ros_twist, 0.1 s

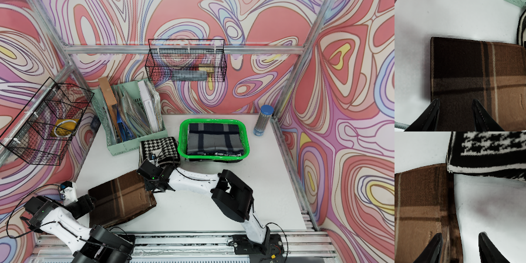R 243 149 84, 35 42 -84, 37 -89 -28, 41. L 139 401 97, 54 -2 -84, 41 -86 29, 40. Camera -116 -60 888, 63 0 -78, 0 -100 -1

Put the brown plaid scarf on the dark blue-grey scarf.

right_twist: {linear: {x: -0.011, y: 0.030, z: -0.006}, angular: {x: 0.01, y: 0.01, z: 0.04}}
right_gripper: {position: 0.042}
left_twist: {linear: {x: -0.023, y: 0.033, z: -0.007}, angular: {x: -0.03, y: 0.04, z: 0.04}}
left_gripper: {position: 0.041}
